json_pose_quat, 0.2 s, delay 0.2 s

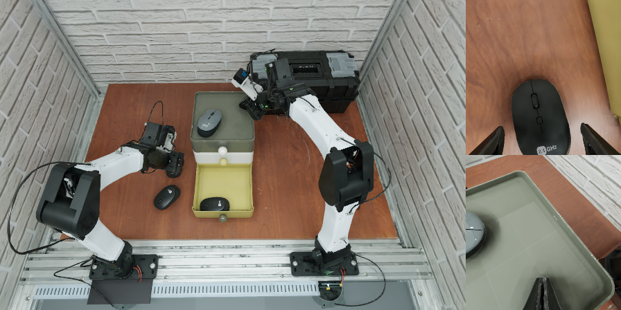R 455 -70 222, 43 62 -65, 84 -55 3, 0. L 349 189 46, 41 -15 -90, -23 -97 6, 75. Camera -141 -39 908, 51 1 -86, -1 -100 -2
{"right": {"position": [0.455, -0.070, 0.222], "rotation": [0.186, -0.797, -0.438, -0.372], "gripper": 0.000}, "left": {"position": [0.349, 0.189, 0.046], "rotation": [0.052, 0.969, -0.106, 0.216], "gripper": 0.075}}

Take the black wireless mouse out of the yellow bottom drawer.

{"right": {"position": [0.448, -0.065, 0.211], "rotation": [0.200, -0.799, -0.444, -0.352]}, "left": {"position": [0.319, 0.178, 0.160], "rotation": [0.040, 0.957, -0.219, 0.185], "gripper": 0.065}}
